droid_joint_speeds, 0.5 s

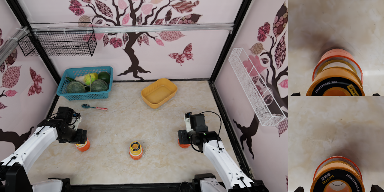R joints 5 58 33 -35 0 0, 247 -282 95, 50 5 -87, 9 -100 0, 74. L joints -2 73 47 -51 1 1, 244 291 95, 24 -2 -97, -7 -100 0, 74. Camera -131 -61 875, 64 0 -76, -2 -100 -2

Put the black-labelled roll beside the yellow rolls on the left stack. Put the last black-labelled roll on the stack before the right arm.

[-0.01, -0.16, 0.34, -0.50, -0.01, -0.01, 0.15, 0.00, -0.14, 0.32, -0.46, 0.00, 0.01, 0.15]
